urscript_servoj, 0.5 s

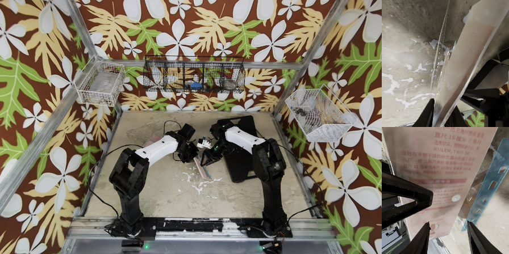R joints 27 123 94 -68 -42 -11, 287 -24 78, -39 55 -73, 43 -60 -68, 49. L joints -34 106 78 -43 22 -70, 310 29 91, 4 -46 -89, 53 -74 40, 22. Camera -103 56 882, 63 0 -78, 1 -100 1
servoj([0.4762, 2.1430, 1.6411, -1.1878, -0.7370, -0.1967]) # right
rq_move(122) # right
servoj([-0.5880, 1.8584, 1.3557, -0.7431, 0.3828, -1.2220]) # left
rq_move(197) # left

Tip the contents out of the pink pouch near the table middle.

servoj([0.4657, 2.1466, 1.6474, -1.1949, -0.7378, -0.2029]) # right
rq_move(119) # right
servoj([-0.5916, 1.8667, 1.3533, -0.7428, 0.3714, -1.2357]) # left
rq_move(201) # left
